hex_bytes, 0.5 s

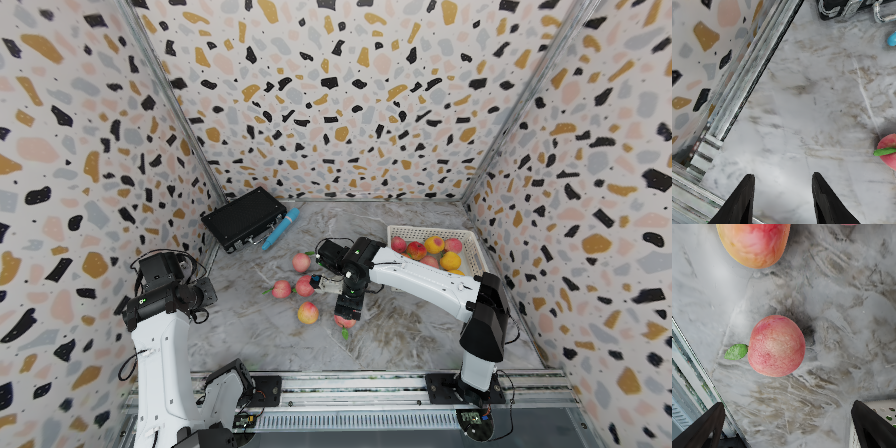R 51 658 258, -3 100 -1, 23 2 97, 91. L -359 615 253, -25 87 42, 86 -1 51, 40. Camera 790, 1 77 64, 100 -2 0

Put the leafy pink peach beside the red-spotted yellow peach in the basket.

8447918348047FC7F8083800800800800800800933
